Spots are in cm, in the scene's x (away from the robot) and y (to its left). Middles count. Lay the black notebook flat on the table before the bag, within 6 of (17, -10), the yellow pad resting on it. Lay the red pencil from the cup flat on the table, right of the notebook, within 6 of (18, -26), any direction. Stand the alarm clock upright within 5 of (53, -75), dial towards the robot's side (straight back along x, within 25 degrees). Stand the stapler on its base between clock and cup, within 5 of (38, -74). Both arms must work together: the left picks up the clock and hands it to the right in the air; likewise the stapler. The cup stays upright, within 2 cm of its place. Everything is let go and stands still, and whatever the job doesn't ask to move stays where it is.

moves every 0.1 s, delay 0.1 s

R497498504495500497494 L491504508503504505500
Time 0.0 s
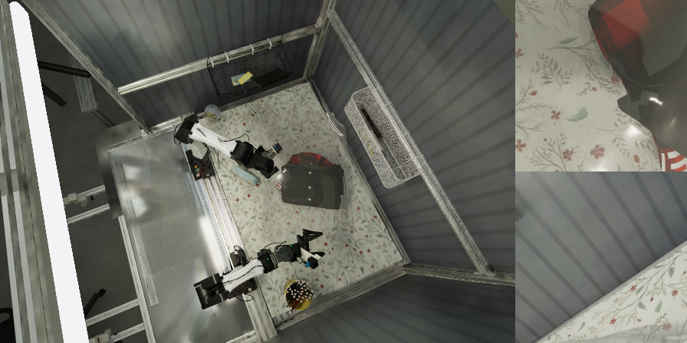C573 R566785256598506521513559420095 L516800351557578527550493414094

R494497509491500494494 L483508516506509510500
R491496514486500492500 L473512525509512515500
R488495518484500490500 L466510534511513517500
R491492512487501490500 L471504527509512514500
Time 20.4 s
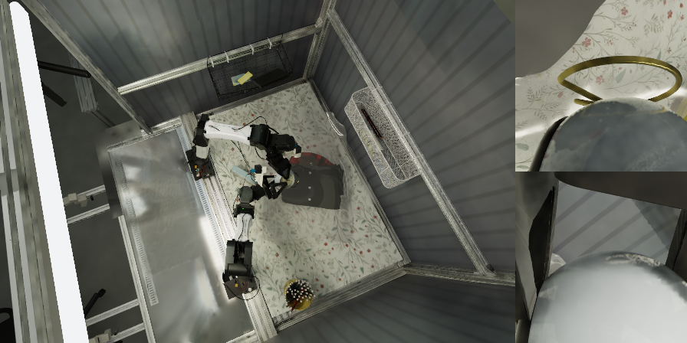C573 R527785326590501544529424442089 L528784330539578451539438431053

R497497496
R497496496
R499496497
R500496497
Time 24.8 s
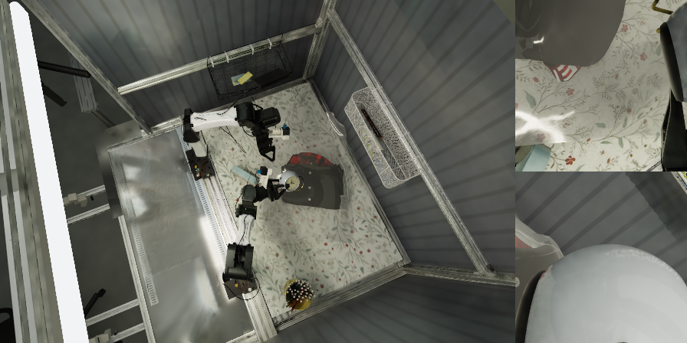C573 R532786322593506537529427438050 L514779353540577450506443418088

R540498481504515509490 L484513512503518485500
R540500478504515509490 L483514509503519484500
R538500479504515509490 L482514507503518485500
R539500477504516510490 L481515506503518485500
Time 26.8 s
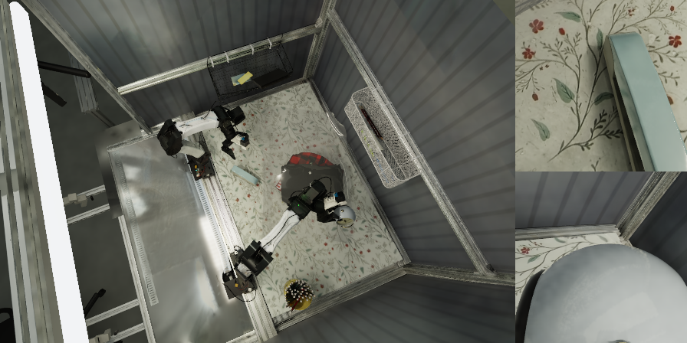C573 R587782284588538472487462408050 L478813367542570442428487432088

R520524468502516510490 L477519488501513486500
R520525465502517510490 L479518487499511488500
R519527463502518510490 L479517486498508490500
R516525468501516509490 L482515486496506492500
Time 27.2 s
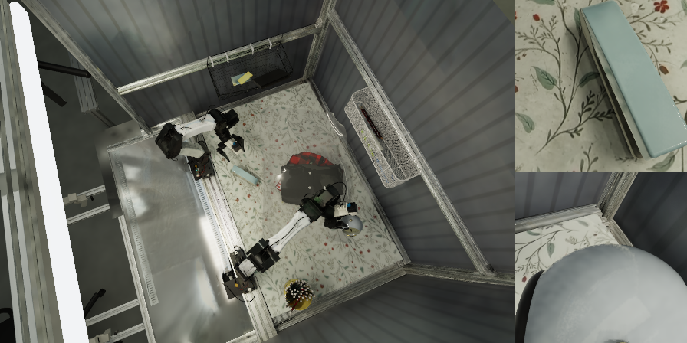C573 R595785274580546461473470409050 L470821367543568441419499441088

R516528464502518510490 L488508487495504494500
R515530462502519510490 L495500489495502496500
R512527466501517510490 L497498490494501497500
R510532463501518510490 L498498490493500498500
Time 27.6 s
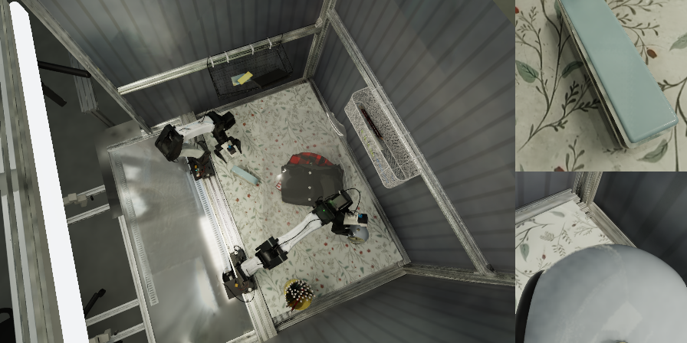C573 R601789266572551454461475411050 L468823366543568440417504445088

R508535461502519511490 L497498490492499499500
R506532466501516510490 L497498490492499500500
R505536463501518511490 L498498491493499500500
R503539461502519511490 L498498493494499501500
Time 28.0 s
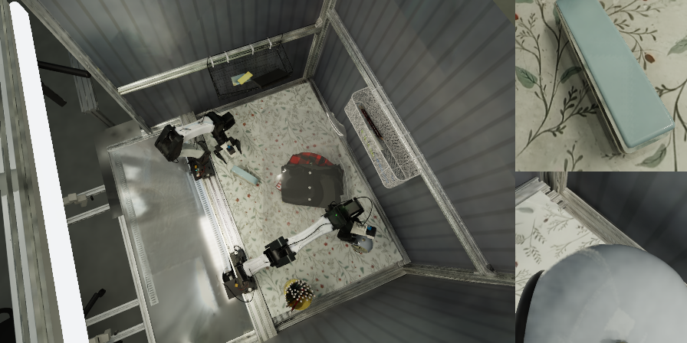C573 R606795257562558447448480417050 L468823365544566439417504445088

R502536467501517510490 L498499495496499501500
R500540464501518511490 L498500497
R498542462501519512490
R497538467501517511490
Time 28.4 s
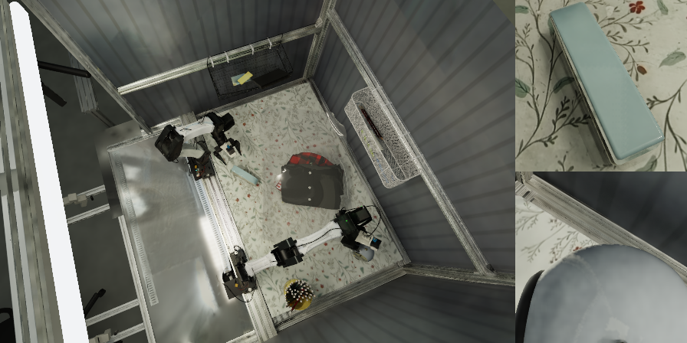C573 R610802249552564443435485425050 L467823363544563436417502444088

R495541463501517512490
R493542463501517512490
R493537468500515511490
R494538473498512511490
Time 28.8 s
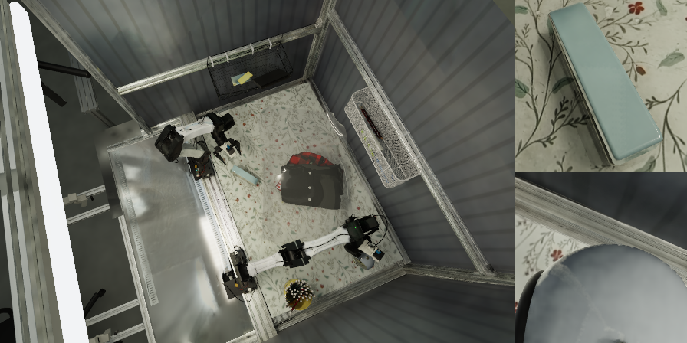C573 R613810241541569440424489435050 L467822363544563436417501444088

R493537478497509511490
R493536482496506510490
R492531485496505510490
R492528486495504510490
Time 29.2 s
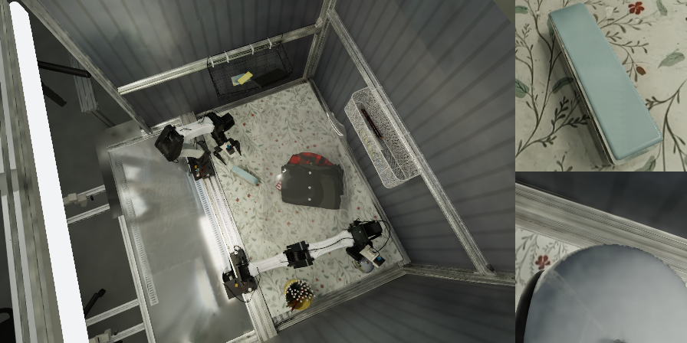C573 R615816238536571440420491441050 L467822363544563436417501444088

R493528487495503510490
R491528488494502511490
R490526487494502511490
R491524487494502510490
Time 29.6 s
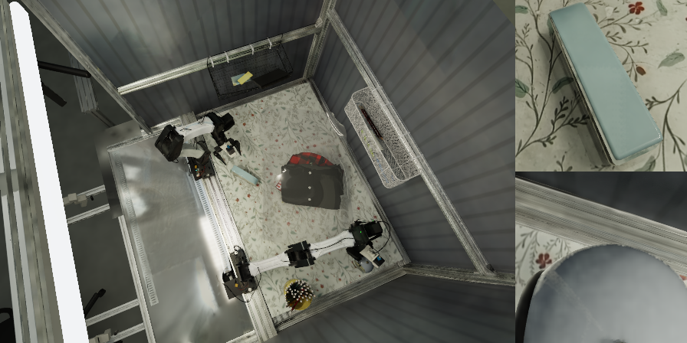C573 R616821238535572440419490442050 L467822363544563436417501444088

R492524488494502509490
R492524488494502509490
R492522488494502509490
R491520487494502509490
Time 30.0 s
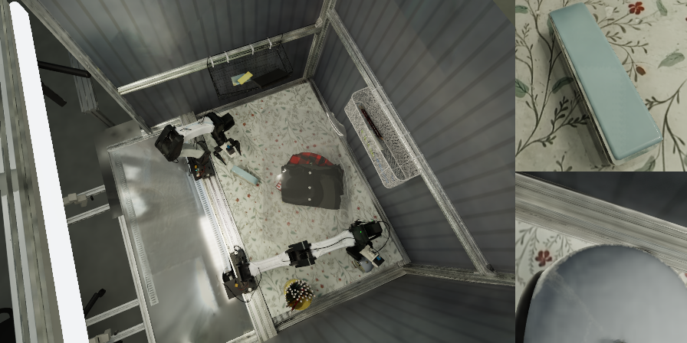C573 R617823238534572440419490442050 L467822363544563436417501444088

R490517487494502509490
R489516486494502509490
R489515486494502509490
R489515487494502509490
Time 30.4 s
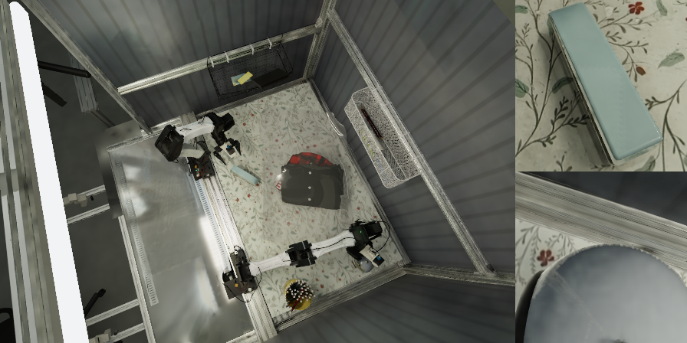C573 R618824238534572440419490442050 L467822363544563436417501444088

R489514487494502509490
R489510489495501507490
R491503492495501505490
R494497495496500502490
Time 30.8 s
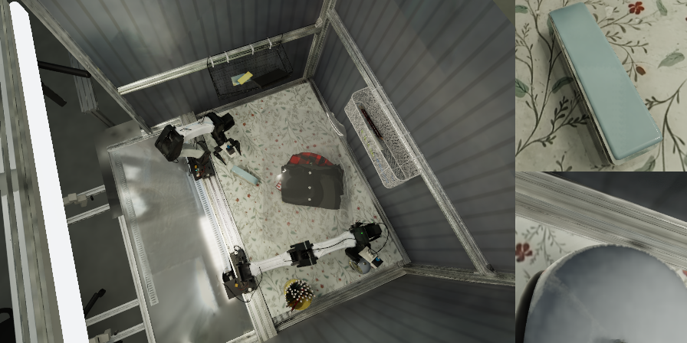C573 R616829235529573438419483443050 L467823363544563436417501444088

R498492498
R500493500
R500493501
R501492501
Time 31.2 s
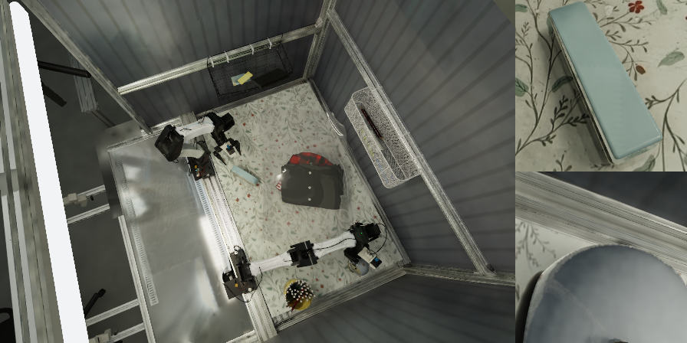C573 R614829234527571435420479444050 L467823363544563436417501444088

R501492501
R501493502
R501493502
R501493502
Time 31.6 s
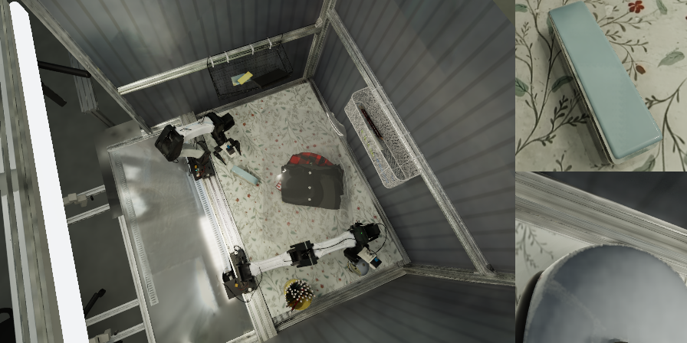C573 R614829234527571435420479444050 L467823363544563436417501444088

R501496501
hold
R500502500
R500503500
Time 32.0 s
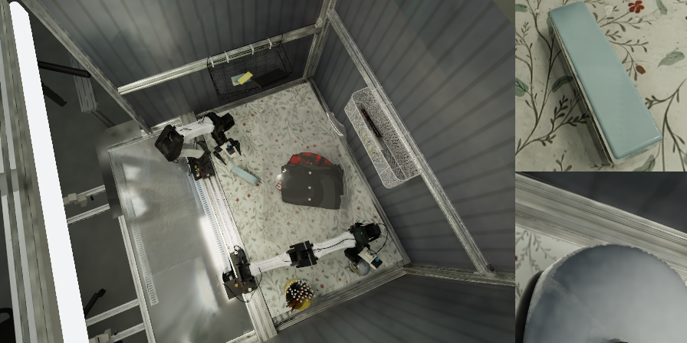C573 R615827234528571435419481444050 L467823363544563436417501444088

R500502500
R500502500
R500502501
R500502500
R500502500
R500502500
R500502501
R500502501500500501539 L507504496500498500500
R500502500500500501539 L514509492500495500500
R500495506501501496532 L518513484500495499500
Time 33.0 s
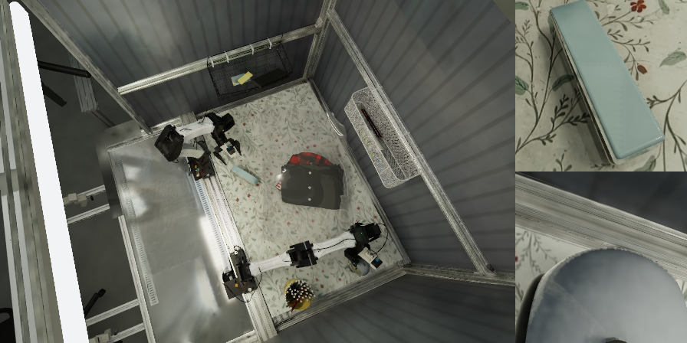C573 R615825234530570435419483444086 L468824362543564436418499443088

R498495512502501493500 L521513481501494497500
R493488518503501490500 L521511482501495496500
R491475525504501486500 L522509486501495496500
R496474523504500486500 L520504495500494496500
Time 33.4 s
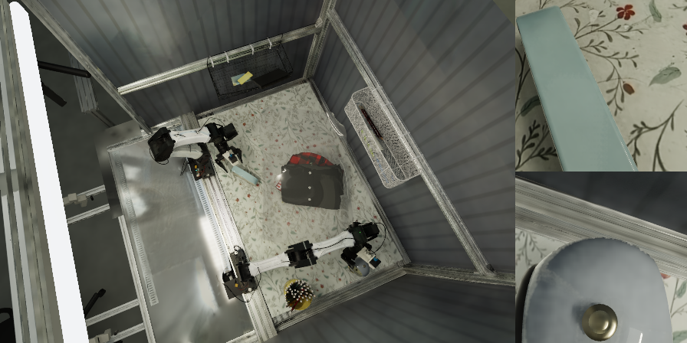C573 R612824236531569435418485445087 L469830353543564436418499443088

R495475516504500489500 L519502498501495496500
R492484507503501494500 L517500499501496495500
R488489503 L515500496502498495500
R488491502 L514500497502499495500
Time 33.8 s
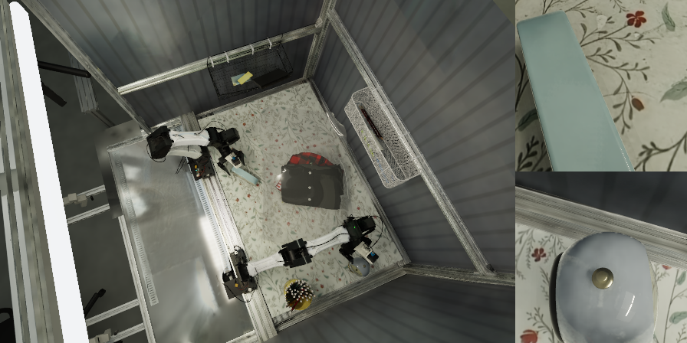C573 R611816240538567436418493444087 L472832352544564437420498441088

R491494502 L513498499502499495500
R491494502 L511499499501500495500
R491495503 L509500497501501496500
R489496503 L507502495501502496500
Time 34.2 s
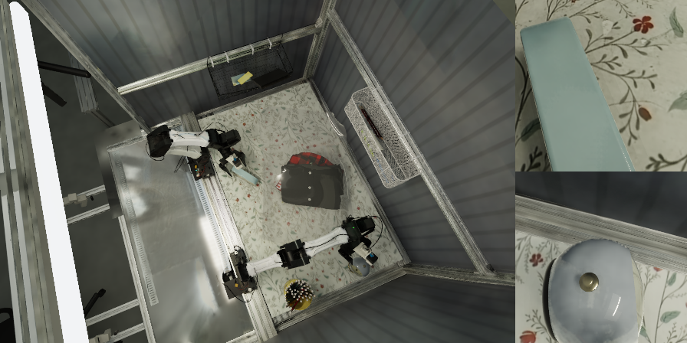C573 R609813240539567436417495445088 L473833351546564438420499440088

R489495503 L507501495501502496500
R489494503 L507502495501501496500
R489494503 L507501495501501496500
R490497502 L507500497501501496500
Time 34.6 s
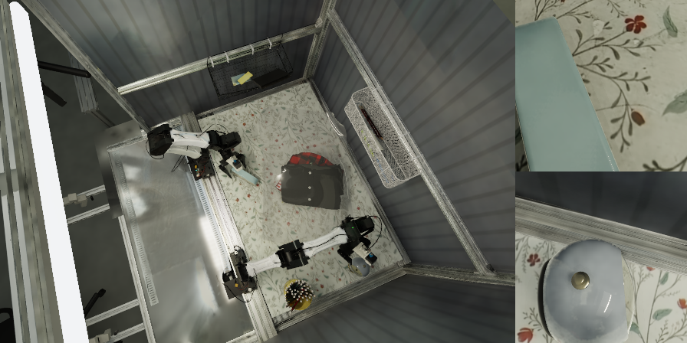C573 R608810240539567436417496445088 L473834349544564437419498441088

R492500503 L508497499502501496500
R493502503 L508496500502500496500
R494504503 L508496500502501495500
R495504504 L508495500501501495500
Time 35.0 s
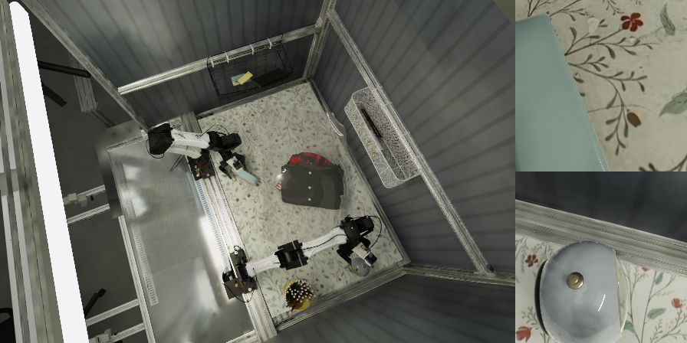C573 R607809239539567436417495445088 L473835348543564437419497441088

R495503504 L507496500501501495500
R496502504 L506496500501501496500
R497501502 L505497500501501497500
R498501501 L503498500
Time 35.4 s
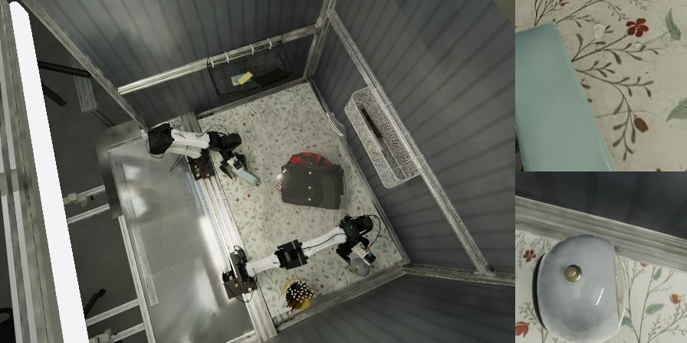C573 R606810240538567436417495445088 L474835348545563437419500442088

L502498500
L501498501
hold
L501499501500500500460
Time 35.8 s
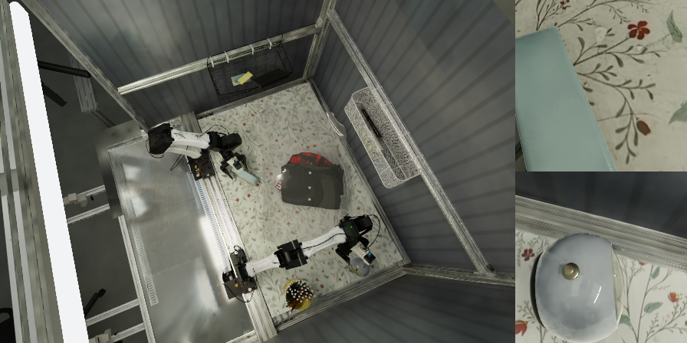C573 R606809240538567436417495445088 L474835348545563437418501442088

L501499500500500500460
L501498500500500500460
L500499500500500500460
L500499500500500500460
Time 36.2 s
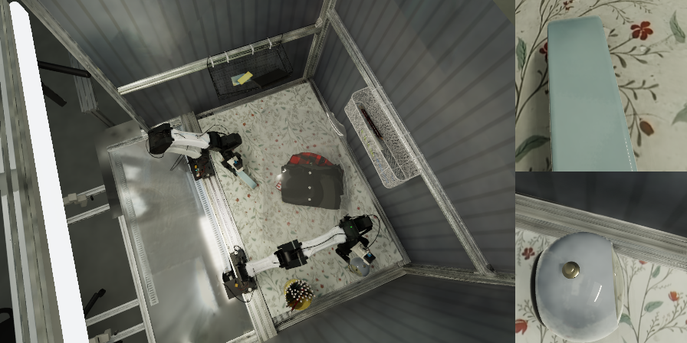C573 R605810240538567437417495445088 L475834348546563437418502442036

L499500500499500500468
L499500500499500501468
L499500499499500501468
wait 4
R491497511504498501479
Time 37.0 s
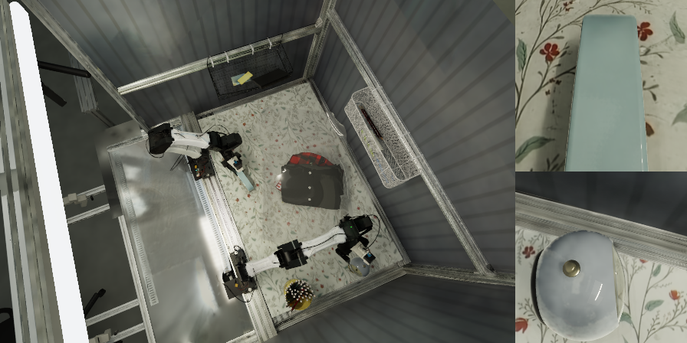C573 R605810240538568437417495445088 L475834348546563437418502442032

R482495523509497503479
R482494523509497503488
R479491529511496502500 L498492499500499501490
R476491531512496503500 L498484499501499502490
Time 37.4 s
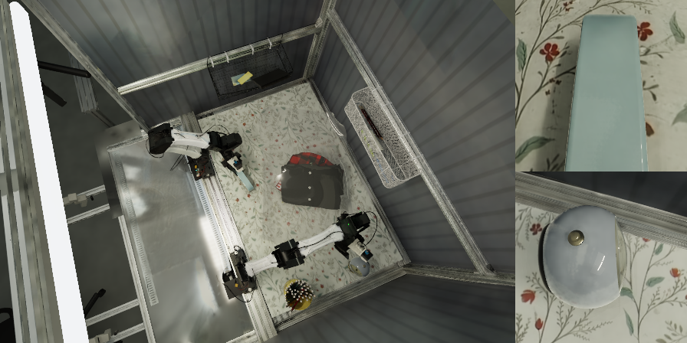C573 R601807247539573444419498441067 L475834348545563437418501442032

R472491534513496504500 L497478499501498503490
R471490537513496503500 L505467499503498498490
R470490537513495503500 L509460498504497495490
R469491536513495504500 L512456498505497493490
